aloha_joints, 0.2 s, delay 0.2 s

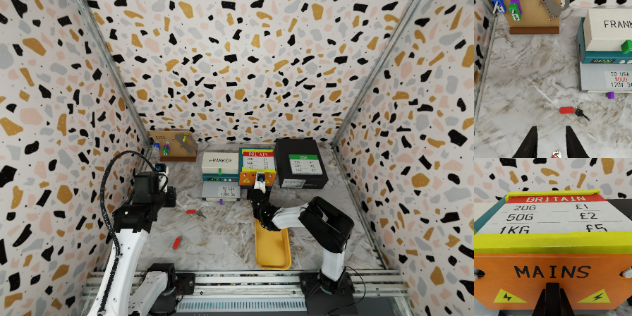R joints 46 111 47 44 46 17, 401 -56 110, 97 -3 -24, -3 -100 -3, 12. L joints -1 54 60 -52 -1 -1, 269 303 248, 70 0 -72, 0 -100 0, 28. Camera -100 59 905, 63 -2 -78, -1 -100 2
[-0.018, 0.937, 1.044, -0.910, -0.010, -0.009, 0.29, 0.810, 1.940, 0.828, 0.761, 0.811, 0.293, 0.12]

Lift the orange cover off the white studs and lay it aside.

[-0.017, 0.937, 1.044, -0.910, -0.010, -0.009, 0.29, 0.833, 1.935, 0.812, 0.768, 0.841, 0.272, 0.10]
